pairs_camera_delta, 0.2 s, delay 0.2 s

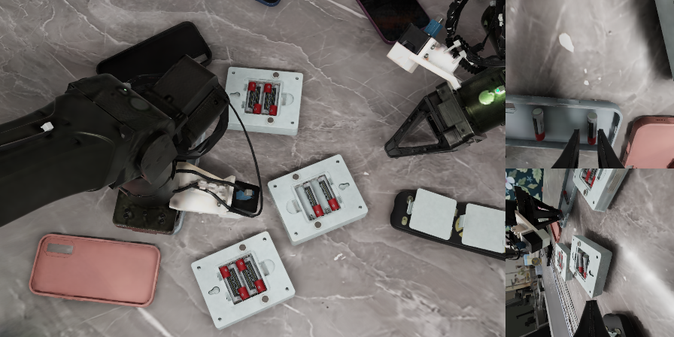R 168 -25 700, -79 44 43, 47 -2 88, 0. L -111 42 728, -3 31 95, -14 94 -31, 20. Camera 723, -3 -35 -94

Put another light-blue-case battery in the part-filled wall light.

R: position x=+0 y=+0 z=+0 | L: position x=+3 y=-1 z=-1 rotation rx=-0.3 ry=+1.0 rz=-0.4 grip=+1
